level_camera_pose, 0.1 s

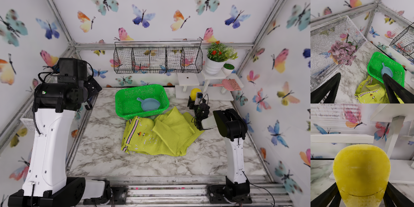R 296 714 637, 2 4 100, 100 -3 -2, 73. L -305 386 377, -42 62 66, 74 -18 65, 95. Camera 798, 0 77 63, 100 0 0
R574679409502504600600497498073 L424596344458562566574482565095

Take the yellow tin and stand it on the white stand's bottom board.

R574678409504501600600498496032 L415595346444559558556475579096
